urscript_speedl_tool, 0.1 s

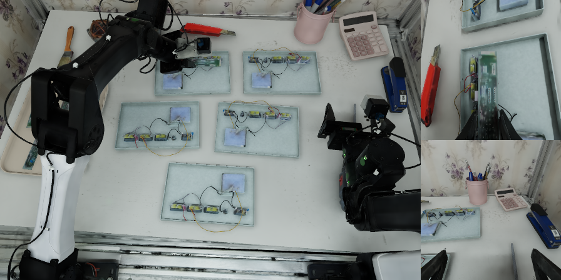R 309 590 345, 12 14 98, 99 -2 -12, 95. L -61 661 548, 56 78 29, -2 36 -93, 23. Camera 718, -1 91 42, 100 1 0

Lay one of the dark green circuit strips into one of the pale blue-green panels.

speedl(in_tool([0.000, 0.000, 0.000, 0.00, 0.00, 0.00]), a=5) # right
rq_move(0) # right
speedl(in_tool([0.003, -0.004, -0.002, 0.01, 0.03, 0.04]), a=5) # left
rq_move(220) # left
